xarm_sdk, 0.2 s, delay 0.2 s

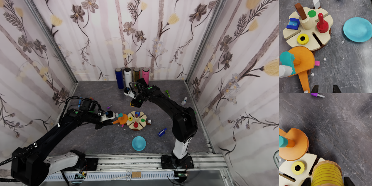R 351 -29 180, 25 48 -84, 90 -44 2, 39. L 208 117 164, 11 -70 -70, -99 -8 -8, 18. Camera -141 -59 877, 64 -1 -77, -2 -100 0
right.set_servo_cartesian([351.2, -29.2, 179.6, 178.4, -32.7, 64.9])
right.set_gripper_position(330)
left.set_servo_cartesian([207.6, 117.3, 164.4, -173.3, -45.0, -90.4])
left.set_gripper_position(148)

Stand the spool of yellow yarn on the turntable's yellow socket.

right.set_servo_cartesian([326.1, 10.2, 195.5, 176.3, -32.1, 72.5])
right.set_gripper_position(0)
left.set_servo_cartesian([207.8, 116.6, 164.7, -173.2, -45.2, -90.5])
left.set_gripper_position(140)
